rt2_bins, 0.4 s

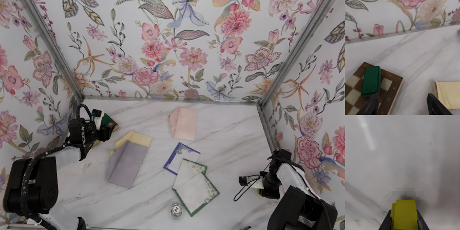R 210 -434 30, -4 -10 -99, 98 -17 -3, 27. L 470 306 112, 85 -27 -46, -29 -96 3, 64. Camera -41 -37 861, 62 2 -78, 5 -100 1

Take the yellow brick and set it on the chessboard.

0 132 142 157 129 127 104 213 111 110 130 128 128 115 82
